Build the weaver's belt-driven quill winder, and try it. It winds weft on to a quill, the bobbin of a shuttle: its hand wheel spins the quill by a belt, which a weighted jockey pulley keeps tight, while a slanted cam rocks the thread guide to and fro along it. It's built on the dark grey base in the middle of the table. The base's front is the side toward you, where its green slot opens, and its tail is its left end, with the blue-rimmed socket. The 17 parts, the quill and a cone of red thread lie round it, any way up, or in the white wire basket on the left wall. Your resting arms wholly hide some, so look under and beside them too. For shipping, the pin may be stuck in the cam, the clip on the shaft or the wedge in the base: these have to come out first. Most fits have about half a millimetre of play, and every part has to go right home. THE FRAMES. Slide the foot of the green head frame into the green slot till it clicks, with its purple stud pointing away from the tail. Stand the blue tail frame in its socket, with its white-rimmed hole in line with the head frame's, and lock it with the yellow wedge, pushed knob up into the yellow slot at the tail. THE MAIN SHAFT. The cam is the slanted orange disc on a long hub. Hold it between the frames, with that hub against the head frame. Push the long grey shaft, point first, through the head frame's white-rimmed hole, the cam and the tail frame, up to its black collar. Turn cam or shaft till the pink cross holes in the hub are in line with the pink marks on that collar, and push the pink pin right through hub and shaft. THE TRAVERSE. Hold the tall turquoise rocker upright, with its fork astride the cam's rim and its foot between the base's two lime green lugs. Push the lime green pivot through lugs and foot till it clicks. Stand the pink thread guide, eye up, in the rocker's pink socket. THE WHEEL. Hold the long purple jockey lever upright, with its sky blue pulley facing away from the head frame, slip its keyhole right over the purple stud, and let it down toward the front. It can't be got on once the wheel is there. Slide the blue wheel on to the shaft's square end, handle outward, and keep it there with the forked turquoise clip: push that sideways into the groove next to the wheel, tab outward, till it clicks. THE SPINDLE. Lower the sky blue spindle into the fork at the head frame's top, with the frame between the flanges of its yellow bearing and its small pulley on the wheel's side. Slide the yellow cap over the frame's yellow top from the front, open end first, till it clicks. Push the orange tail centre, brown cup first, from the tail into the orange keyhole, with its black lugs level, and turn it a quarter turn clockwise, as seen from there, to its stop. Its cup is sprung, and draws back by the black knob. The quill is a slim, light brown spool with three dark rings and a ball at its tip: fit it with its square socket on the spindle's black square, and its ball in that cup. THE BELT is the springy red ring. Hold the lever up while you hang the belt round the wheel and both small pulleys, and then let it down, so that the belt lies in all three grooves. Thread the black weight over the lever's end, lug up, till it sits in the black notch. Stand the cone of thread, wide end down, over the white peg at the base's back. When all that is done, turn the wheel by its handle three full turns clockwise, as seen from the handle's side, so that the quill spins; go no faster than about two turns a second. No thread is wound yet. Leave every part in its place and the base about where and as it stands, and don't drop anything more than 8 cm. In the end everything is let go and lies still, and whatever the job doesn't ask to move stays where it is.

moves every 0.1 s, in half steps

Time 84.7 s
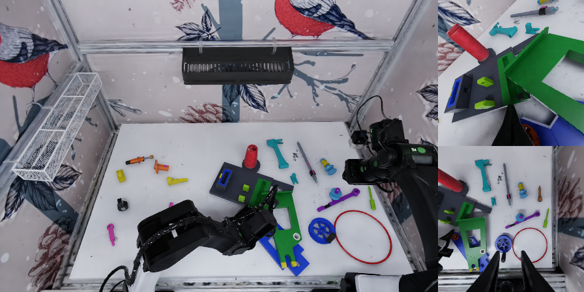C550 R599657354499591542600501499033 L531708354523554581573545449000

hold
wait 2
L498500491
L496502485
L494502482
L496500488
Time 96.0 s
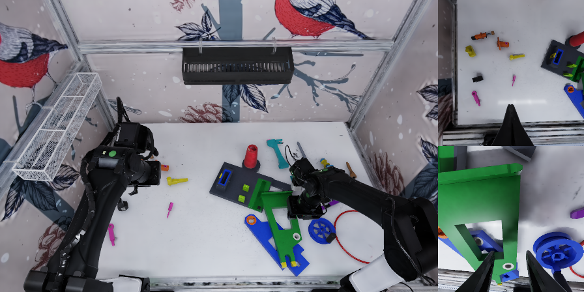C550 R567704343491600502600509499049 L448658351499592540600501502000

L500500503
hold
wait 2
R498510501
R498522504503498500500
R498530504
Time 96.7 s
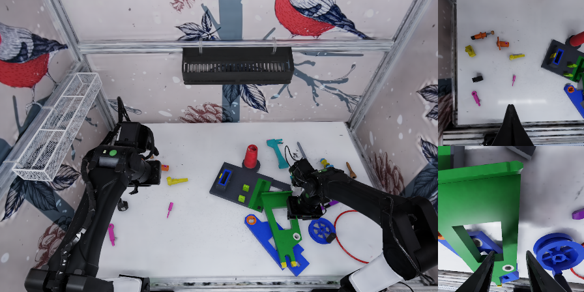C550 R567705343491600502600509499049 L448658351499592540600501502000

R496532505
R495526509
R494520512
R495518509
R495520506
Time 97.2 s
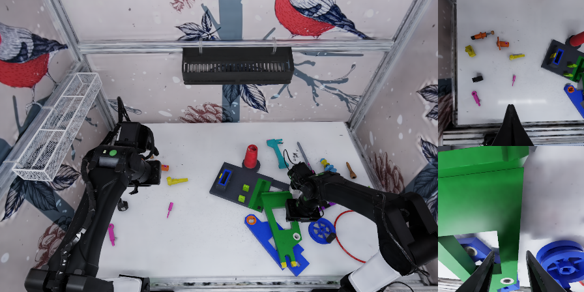C550 R566710343491600502600509499049 L448658351499592540600501502000

R495520504
R495518504
R496512505504500502460
R496506505504500502460
R498504504503500500470
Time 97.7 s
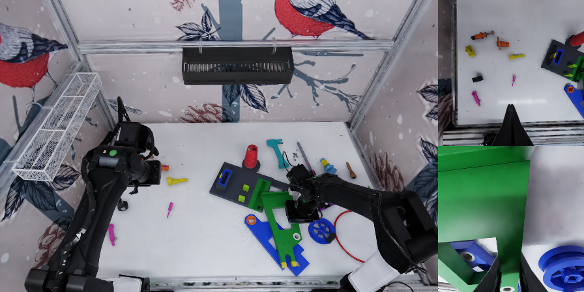C550 R566712343490600502600510500024 L448658351499592540600501502000

R498504504503500500477
R498504504503500500477
R498504504503500500477
R498504504
R498504504
R498504504
R498504504
R498504504
R498504504
R498504504
R498504504
R498504504
R498504504
R498504504
R498504504
R498504504
R498488504
R499474506
R501452504
R499430506
R497422510506500501490
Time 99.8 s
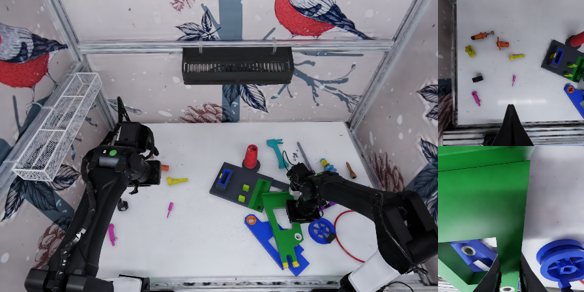C550 R567709342492600499600508500024 L448658351499592540600501502000

R496420511510500503490
R497440510508500501490
R498458504506500501490
R500470503
R498472507507500502490
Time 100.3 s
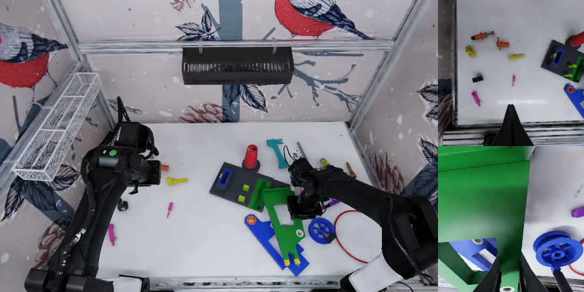C550 R566704342492600500600508500024 L448658351499592540600501502000

R497472512510500503490
R495472514510500503490
R495474514510500503490
R496482511507500502490
R499492506
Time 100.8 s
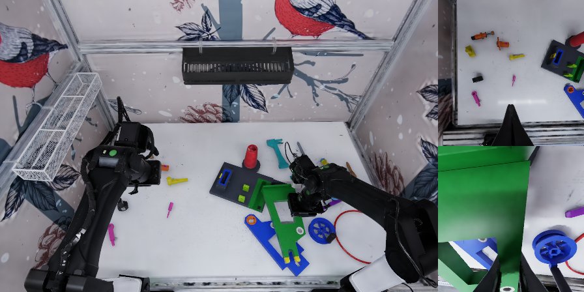C550 R566700344491600503600509500024 L448658351499592540600501502000

hold
hold
hold
hold
R476498501497500510490 L510500497501514504540
R453496501496498518490 L524498495502528506540
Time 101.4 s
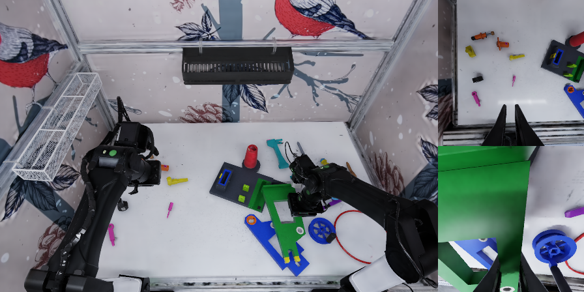C550 R565700344490599503599510500024 L448657351499591540600501500026

R410488498491496535490 L539496488503552513527
R378486493487494548490 L551496481502570519500
R347476484478492563490 L562498472504588525500
R326468474471490570490 L568500468505600529500
R316454460463486576490 L571500458507610532500
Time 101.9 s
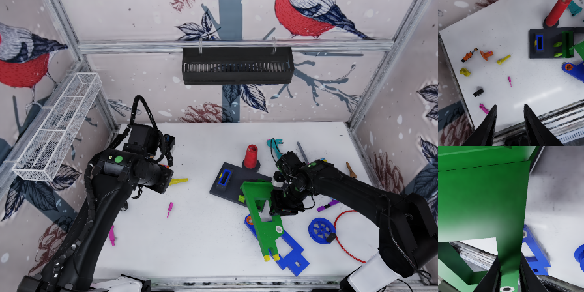C550 R543695341463593494593537504024 L459654348508589545589514457041

R311442451460484579490 L570504454507616535500
R322432435453482577490 L567510449508618537500
R333426427449480572490 L566514444508618537500
R359428424450478563490 L561516438511618537500
R380432426451478555490 L558516435512618536500
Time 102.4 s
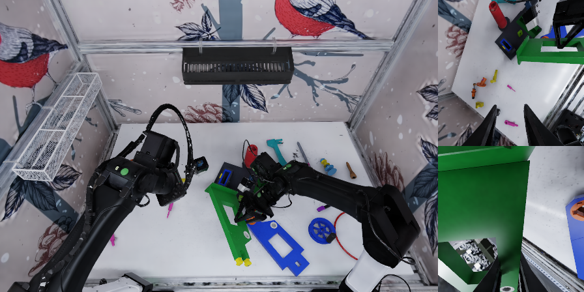C550 R513685330435569468573569500024 L472651341522587545535536413041

R411442437459482544490 L556516432515620536500
R430450448465484537490 L553514431517620535500
R453466468476488528490 L549516429520618535500
R468476484483492521490 L545518427521616534500
R480484493488494517490 L538520428520608530500
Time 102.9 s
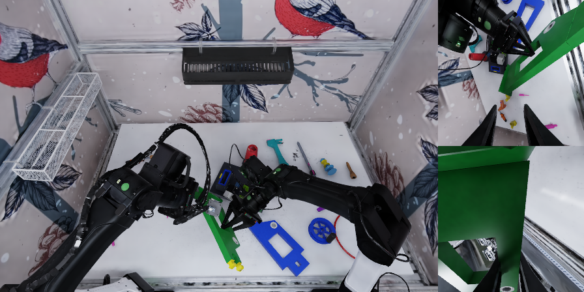C550 R504680322429555455564577493024 L482649330535585539465551422041

R484490495491496515490 L533520432519602528500
R485492497493496513490 L527528446514584525500
R485492497494496515490 L524534456510568520500
R489496496494494512490 L519548473502546516500
R494498495496496508490 L521552484499530511500
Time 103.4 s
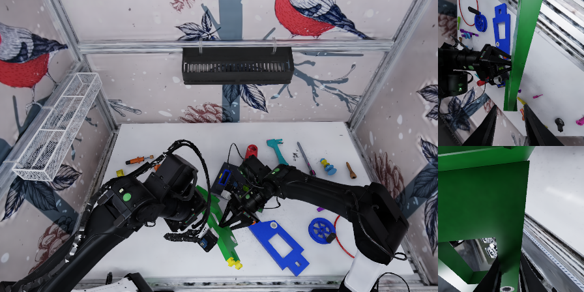C550 R502679322427550453560579491024 L487651324541585532431552450041

R496500495 L517542492498518507500
L514528495497512502500
L509520495497508502500
R503502498 L506518495494506502500
R503504498 L504520492494506502500
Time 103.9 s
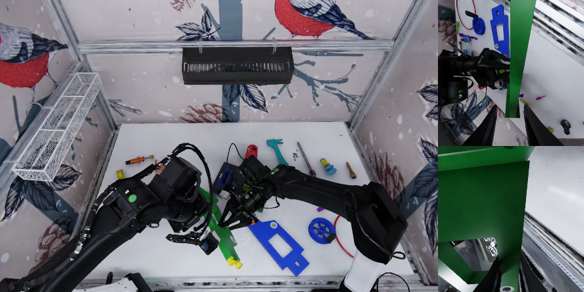C550 R502678322427548452559581491024 L489653324542585532428552454041

R503504498 L504522492492506503500
R503504498 L502520493494504502500
R503504498 L502512496
R503504498 L503508498
R503504498 L502504499
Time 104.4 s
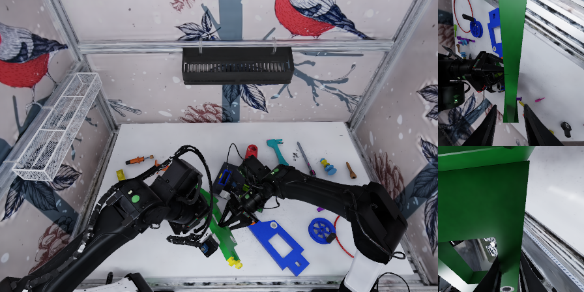C550 R502678322427548452559581491024 L489655323542586529427551454041

R503502498
hold
hold
hold
hold
L504510505498500501500
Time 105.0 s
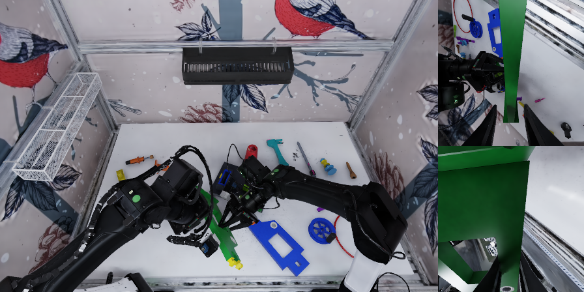C550 R502678322427548452559580491024 L489655323542586529427551454041

L506520508496500501500
L510526507
L513522507
L512516506500502497500
L510508507
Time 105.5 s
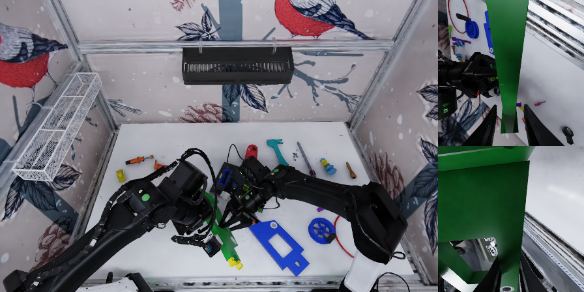C550 R502679322427548452559580491024 L491660324541587526426549453041

L509508505
L512508506
L509512505
L509512505
L506506505500500500460
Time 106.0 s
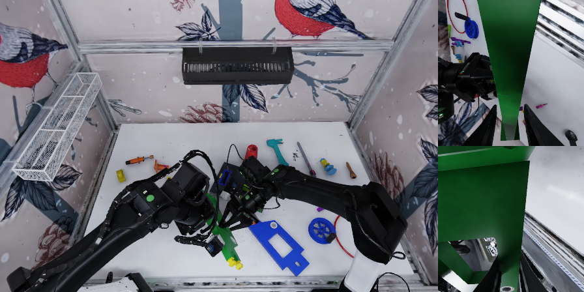C550 R502679322427549452559580491024 L492663325541587526426549454030

L505502504500500500460
L504498502502500499481
L503498500502500499485
L503498500502500499485
L503498500502500499485
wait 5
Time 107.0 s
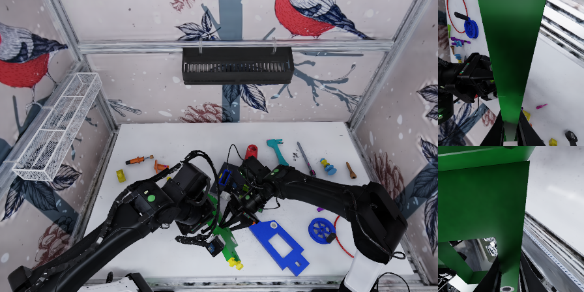C550 R502679322427549452559580491024 L492663325541587526426549453016

R498498501500500500520
R498498501500500500520
R498498501500500500518
L499494506
R500504503 L499492506
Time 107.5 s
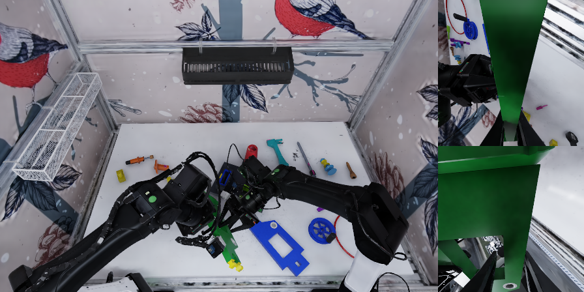C550 R502678321427549452559581492043 L493664324541587526426549454016

R500504503 L499492506
R500504503 L501494504
L501494502
R498504501 L501494502
L501494502
L501494502
L501494502
R498504501 L501494502
R498504501 L501494502
R500504500 L501494502
R500506500 L501496502
R500506500
R500506500
hold
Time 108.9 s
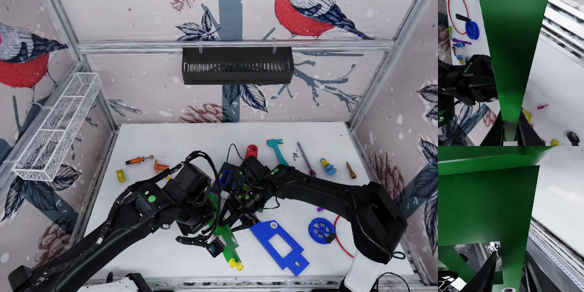C550 R502678322427549452559580492043 L493663325542587526426549455016

hold
R510494507
R522488516
R533480523
R541478527
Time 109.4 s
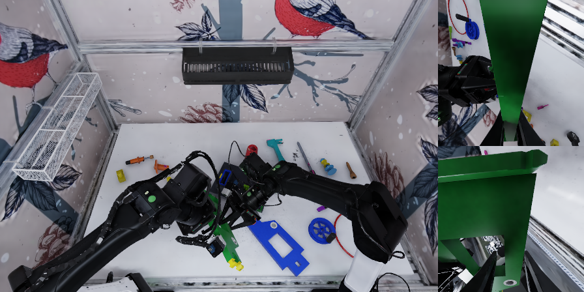C550 R504676324427549453559580492043 L493663325542587526426549455016

R544478524
R543478517
R541482511
R538484506
R528490501
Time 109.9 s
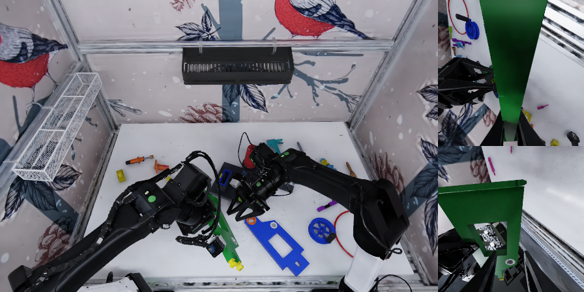C550 R510672329427549453559580493043 L493663325542587526426549455016

R518496497
R511498494
R509500495
R507498500
R507498500
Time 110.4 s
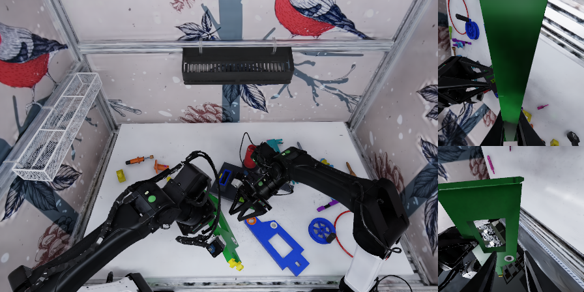C550 R511672329427549452559580493043 L493663325542587526426549455016

R504498499
hold
hold
hold
hold
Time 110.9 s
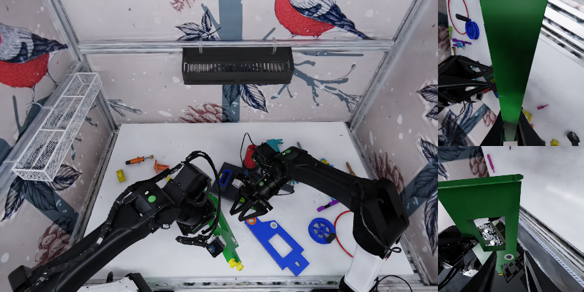C550 R512672328427549451559581492043 L493663325542587526426549455016

hold
R509508495508500491500
R517518492516496485500
R540534487531490468500
R561544484544486456505
R585558473556476442500
R604568465566468432500
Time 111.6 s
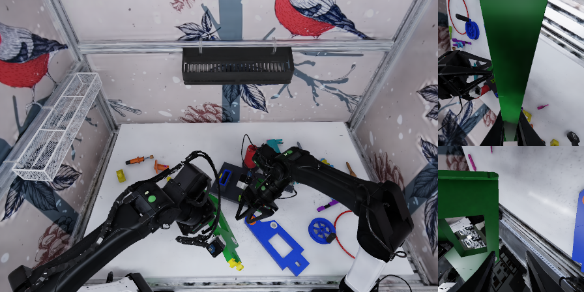C550 R519678327442570458573568511047 L493663325542587526426550455016

R617592458570462424500
R622610462572462420500
R615614472571464425500
R604606488571468435500
R577586509566476454500
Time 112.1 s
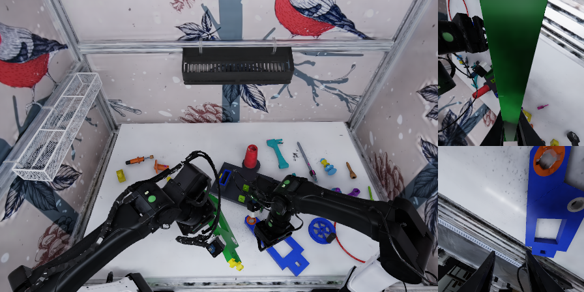C550 R538697315488597477584522549047 L493663325542587526426550455016

R557568522558484468500
R533552530545492483500
R519544528534498492500
R509526525525500496500
R506514521519502498500
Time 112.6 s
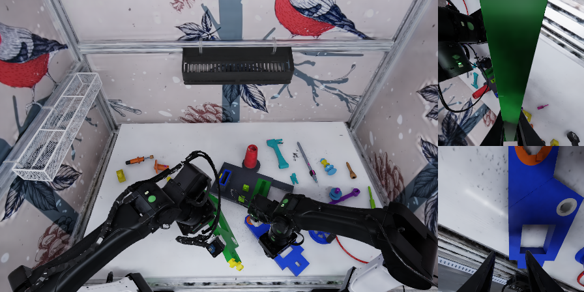C550 R543706317498600493582506557047 L493663325542587526426550455016

R504504515516502498500
R507504510513502497500
R510504507512502496500
R511504504510502497500
R508502504508502497500
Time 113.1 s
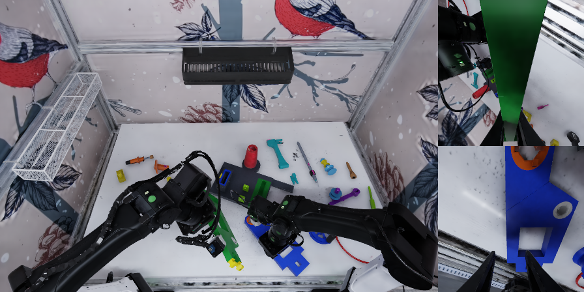C550 R544707318499600497582503557047 L493663325542587526426550455016

R504498505507502500500
R501496504
hold
hold
hold
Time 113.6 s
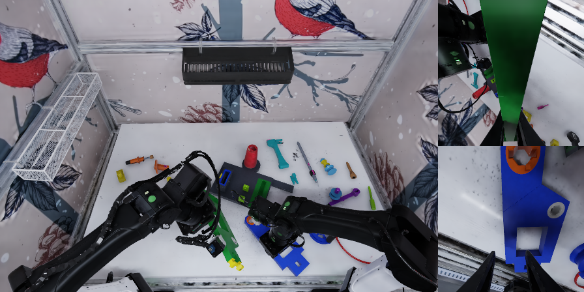C550 R544706318499600500583501556047 L493663325542587526426550455016

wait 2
R502514499
R502524499
R501532502
R498532504
R498530507500502500500
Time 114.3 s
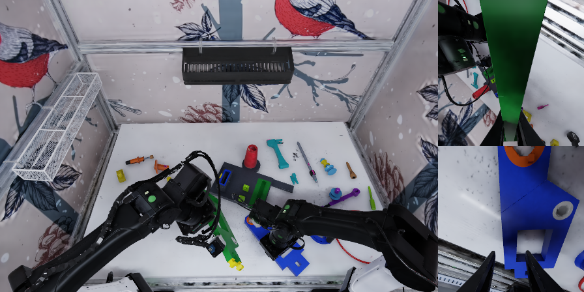C550 R545710318499600500583501556047 L493663325542587526426550455016

R498528507
R499526506
R499526506
R501528504
R501524504
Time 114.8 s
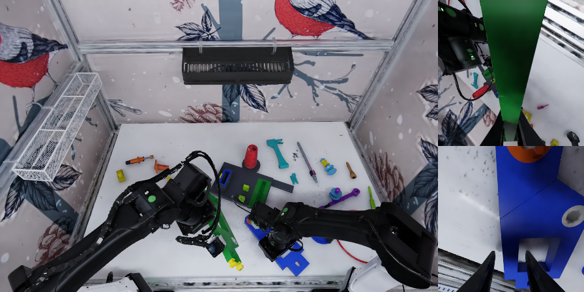C550 R544713318498600501583501556047 L493663325542587526426550455016

R502518503499502498460
R502512503499502498460
R502510503499502498472
R502510503499502498479
R502510503499502498479
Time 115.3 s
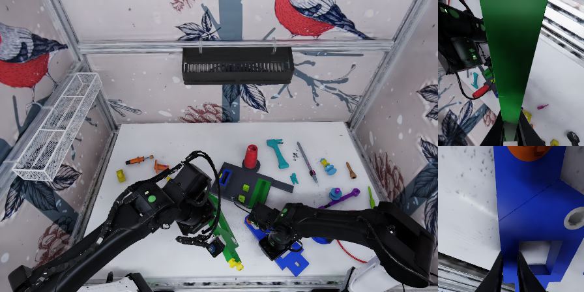C550 R544714318498600501583501556022 L493663325542587526426550455016

R502510503499502498479
R501510502
R501510502
R501508502
R501508502
R501508502
R500508500
R501508502
R501508502
R501508502
R501508502
R500508500
R500508500
R501508502
R502494499497500500490
R502480499
R502458499
R500436500
R498424501
R497422502
R500440500
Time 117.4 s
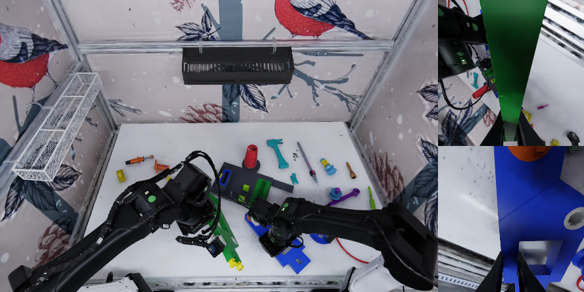C550 R544708319499600500583501556022 L493663325542587526426550455016

R502458496
R502468496
R497470500
R494470502
R492470503
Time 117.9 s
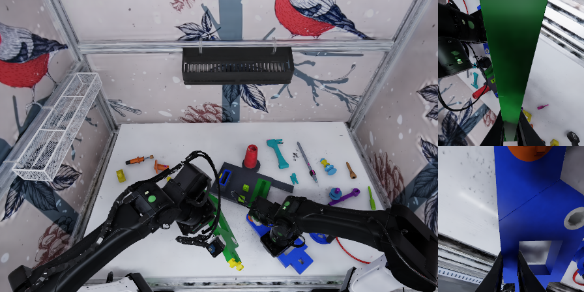C550 R545706318500600499583500556022 L493663325542587526426550455016

R494474505
R497482502
R500492500
hold
hold
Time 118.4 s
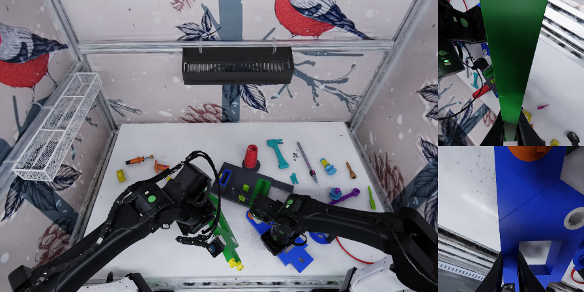C550 R545703318498600500583501556022 L493663325542587526426550455016

hold
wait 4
R497500500 L493492518496492498490
R496500498500498500490 L488484537494484495490
L478468567491474489490
L475454582489468483490
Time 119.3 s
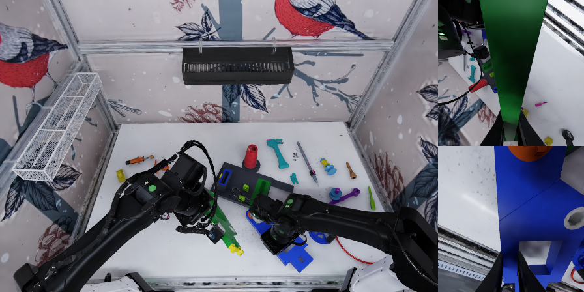C550 R544703319498600500583501556022 L490662333540587529433550445016

L474452604486464475490
L473460616483462468490
L485484628478464459490
L499502637478468451490
R483498513503500508490 L513518641480474445490
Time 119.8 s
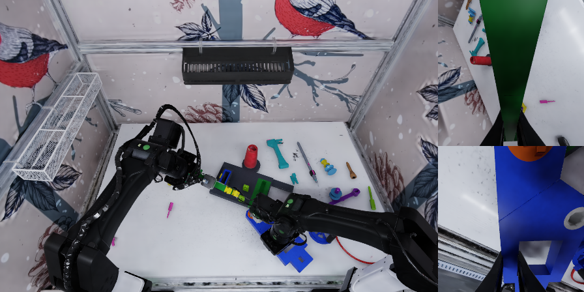C550 R544703319498600500583501556022 L482661360546583531463550422016

R464494528508500517490 L519526647483476442490
R432480550514500532490 L511532645487478437490
R406470567520498545490 L502532644490478435490
R381448589528498559490 L487532634493482435490
R367434600534496567490 L479532624495484438490
